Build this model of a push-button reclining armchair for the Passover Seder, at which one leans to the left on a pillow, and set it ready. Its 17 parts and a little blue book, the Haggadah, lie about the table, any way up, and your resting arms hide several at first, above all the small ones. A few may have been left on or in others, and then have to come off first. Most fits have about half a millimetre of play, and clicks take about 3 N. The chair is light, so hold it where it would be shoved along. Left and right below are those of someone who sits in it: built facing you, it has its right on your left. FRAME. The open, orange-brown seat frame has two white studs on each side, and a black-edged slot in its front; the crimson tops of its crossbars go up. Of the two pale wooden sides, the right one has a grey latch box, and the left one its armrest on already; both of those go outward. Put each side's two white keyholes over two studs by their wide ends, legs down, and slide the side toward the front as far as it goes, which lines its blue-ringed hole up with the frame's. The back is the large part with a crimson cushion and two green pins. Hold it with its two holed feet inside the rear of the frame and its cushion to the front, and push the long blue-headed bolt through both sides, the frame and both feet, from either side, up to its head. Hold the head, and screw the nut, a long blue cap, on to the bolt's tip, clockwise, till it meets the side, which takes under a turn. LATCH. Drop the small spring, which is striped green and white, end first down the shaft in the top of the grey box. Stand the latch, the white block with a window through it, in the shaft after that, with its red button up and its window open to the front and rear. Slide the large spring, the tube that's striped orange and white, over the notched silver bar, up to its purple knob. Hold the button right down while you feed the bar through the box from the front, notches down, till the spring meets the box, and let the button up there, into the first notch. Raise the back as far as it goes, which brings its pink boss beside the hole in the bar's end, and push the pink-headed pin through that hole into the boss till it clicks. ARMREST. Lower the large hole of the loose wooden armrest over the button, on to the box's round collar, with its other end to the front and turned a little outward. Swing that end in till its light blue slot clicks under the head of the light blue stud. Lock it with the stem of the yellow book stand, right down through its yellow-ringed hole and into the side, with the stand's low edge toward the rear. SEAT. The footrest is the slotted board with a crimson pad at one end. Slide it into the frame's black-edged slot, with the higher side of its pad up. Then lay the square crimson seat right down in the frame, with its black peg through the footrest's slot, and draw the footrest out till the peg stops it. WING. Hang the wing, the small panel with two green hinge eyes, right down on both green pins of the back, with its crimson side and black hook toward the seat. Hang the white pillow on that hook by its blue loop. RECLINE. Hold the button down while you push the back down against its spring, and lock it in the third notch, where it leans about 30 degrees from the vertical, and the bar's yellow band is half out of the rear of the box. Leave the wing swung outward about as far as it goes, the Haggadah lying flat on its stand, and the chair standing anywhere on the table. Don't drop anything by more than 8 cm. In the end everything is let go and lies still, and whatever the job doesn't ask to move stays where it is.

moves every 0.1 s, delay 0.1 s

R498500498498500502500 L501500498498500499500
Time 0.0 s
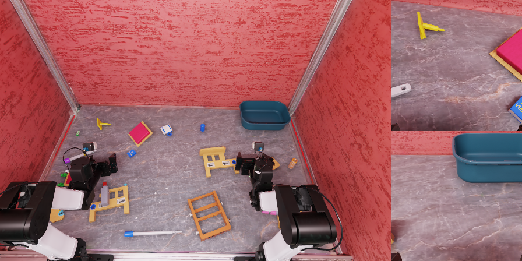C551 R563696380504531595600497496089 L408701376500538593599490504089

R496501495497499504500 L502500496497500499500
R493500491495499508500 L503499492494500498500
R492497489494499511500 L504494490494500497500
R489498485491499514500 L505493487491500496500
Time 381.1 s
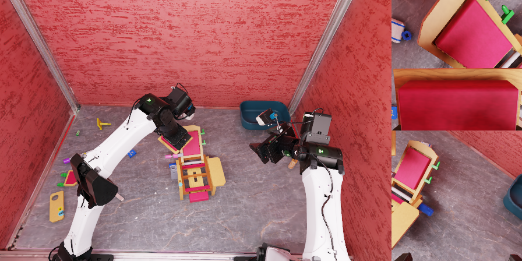C551 R555644360457558569576482562072 L486667374515594531574510433077

L530495467495529498490
L531497468495529497490
L531503469494529497490
L531507469494529498490
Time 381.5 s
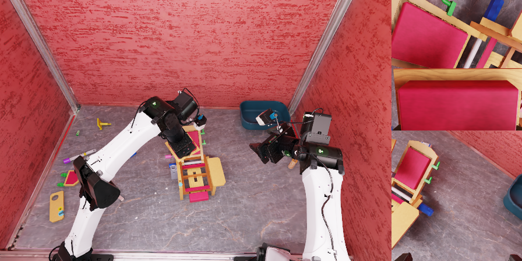C551 R555644360457558569576482562072 L492667367521595522556507417077

L530507471494528498490
L524502477496521497490
L521500479497519497490
L517499480497516497490
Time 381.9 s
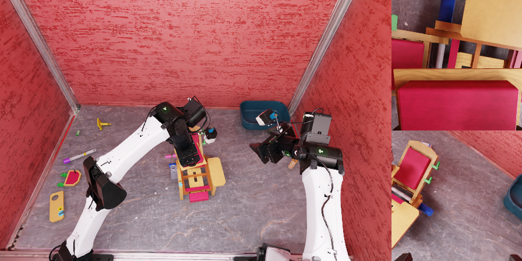C551 R555644360457558569576482562072 L499672360523597509532502405077

L517500481497515497490
L515498485497511496490
L513499487498509496490
L511498489499507496490
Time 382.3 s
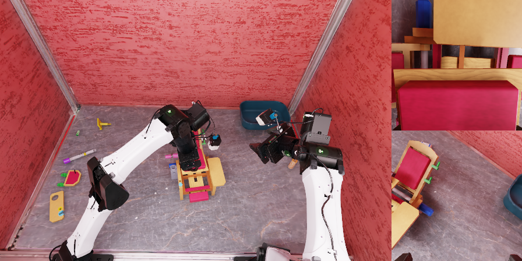C551 R555644360457558569576482562072 L502674357523597504520499402077

L511500490499506496490
L511498490499505496490
L511496491500504495490
L510496492500503494490
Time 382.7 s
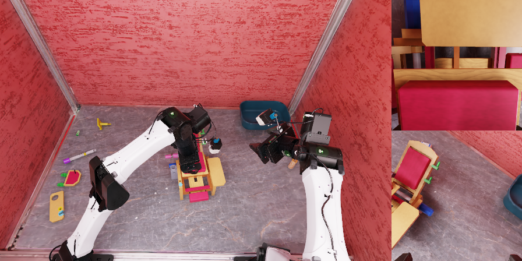C551 R555644360457558569576482562072 L502677356522598502517498401077

L509496492500502495490
L509487493502502494490
L510480494503502492490
L509480493503502493490
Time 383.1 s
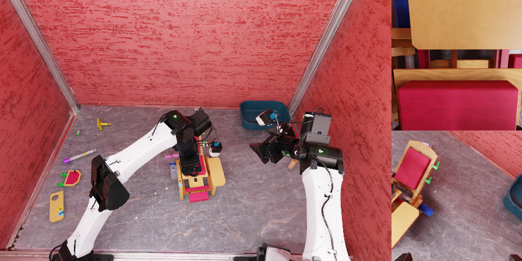C551 R555644360457558569576482562072 L502682355520598500516496401077

L507479492502502493490
L507476492502502493490
L507476492502502493490
L506478493502502494490
